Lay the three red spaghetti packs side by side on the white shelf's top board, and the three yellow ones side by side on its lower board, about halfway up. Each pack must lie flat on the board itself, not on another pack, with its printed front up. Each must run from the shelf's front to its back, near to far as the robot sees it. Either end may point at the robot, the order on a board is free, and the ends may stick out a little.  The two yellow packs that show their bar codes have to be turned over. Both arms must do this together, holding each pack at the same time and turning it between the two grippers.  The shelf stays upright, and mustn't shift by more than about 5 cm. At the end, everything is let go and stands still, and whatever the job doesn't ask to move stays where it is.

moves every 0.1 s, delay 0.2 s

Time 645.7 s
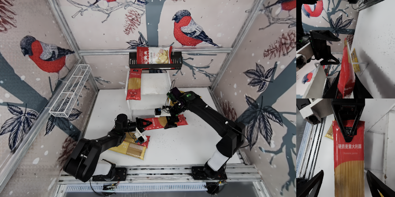C550 R524673347450586488484504599094 L508683347597513523489599490023

R504504499 L502474493513505495490
R504505500499500497500 L502477494511505495490
R508499500499500497500 L502482495509504496490
R511492501499500497500 L502487498507503497490
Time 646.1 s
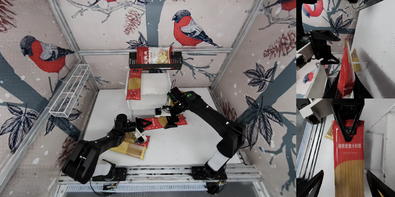C550 R524673347450586489484504599094 L508679345597509521492600496023

R515483502 L501492500505501498490
R517476505 L501495502
R511488496500502498500 L493510509502501501490
R504503484499502497500 L486524515502503503490
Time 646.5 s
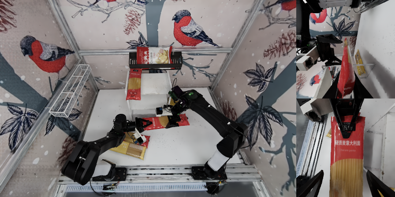C550 R527668347450586489484503599094 L509676344598505518494600502023

R501510483498502497500 L487527515501504503490
R495514478500504498500 L485534515499504503490
R490517476502506499500 L484535511498506503490
R488521471502507499500 L482538509498509502490
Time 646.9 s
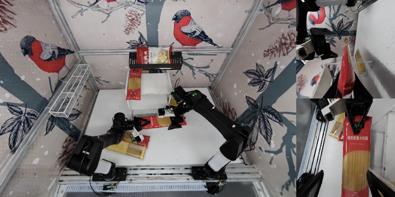C550 R528669342451587488484504599094 L505682349598507517492600505023

R486521472503509501500 L481531508497507501490
R484521477504511502500 L483521503497506500490
R483523478505512502500 L485513499496507499490
R485515490504510503500 L490509495495507499490
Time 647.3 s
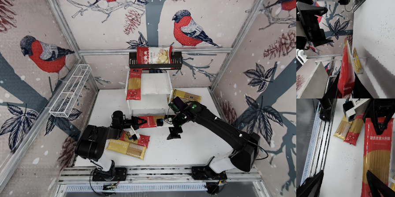C550 R526676327453587489486505599094 L498689355599508514491599508023

R484514495504511503500 L492498494493504499490
R483514497504511504500 L493487491490501499490
R482519491504511503500 L492476491489500499490
R482517492504509503500 L494466489490498499490
